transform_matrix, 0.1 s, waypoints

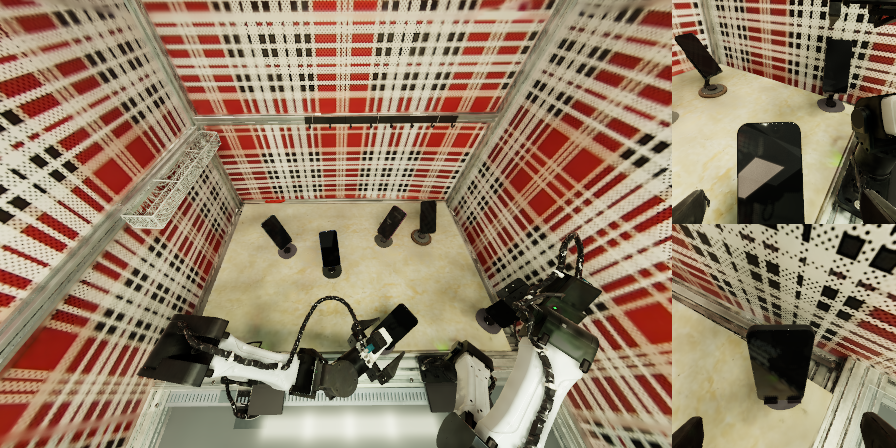R 121 -466 241, 36 -62 -69, -87 -50 -1, 93. L 55 -79 194, 52 -84 -17, -85 -53 1, 92. Camera -53 54 799, 63 0 -77, 0 -100 0
right matrix: 0.339 -0.868 0.363 0.121 -0.604 -0.496 -0.623 -0.466 0.721 -0.008 -0.693 0.241; gripper: 0.093
left matrix: 0.101 -0.849 0.519 0.055 -0.143 -0.529 -0.836 -0.079 0.985 0.010 -0.175 0.194; gripper: 0.092

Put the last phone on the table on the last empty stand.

right matrix: 0.341 -0.868 0.360 0.122 -0.611 -0.496 -0.617 -0.466 0.715 -0.010 -0.699 0.241; gripper: 0.094
left matrix: 0.114 -0.829 0.547 0.057 -0.173 -0.559 -0.811 -0.067 0.978 -0.002 -0.207 0.187; gripper: 0.094
